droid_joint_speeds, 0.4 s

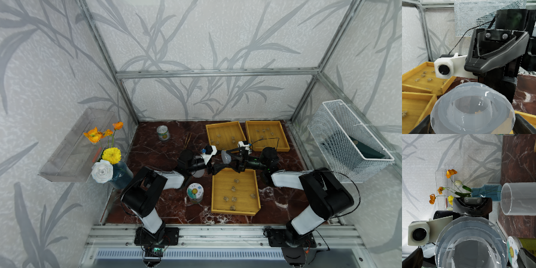R joints 22 94 35 60 -56 90, 303 -31 197, 21 98 0, 0 0 -100, 93. L joints -29 96 37 59 45 0, 301 -6 194, 26 -97 -1, -97 -26 1, 73. Camera -125 69 888, 64 4 -76, 2 -100 -3

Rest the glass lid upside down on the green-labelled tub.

[0.00, 0.00, 0.00, -0.01, 0.00, 0.00, 0.15, 0.00, 0.00, 0.00, 0.00, 0.00, 0.00, 0.27]
